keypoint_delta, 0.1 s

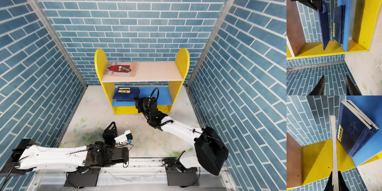R -49 546 420, -56 24 80, 1 96 -29, 5. L -170 565 235, -3 19 98, -1 98 -19, 35. Camera 801, 1 77 64, 100 -1 0

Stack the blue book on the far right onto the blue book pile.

R503491529491506492491496494 L498499500495501500499492500
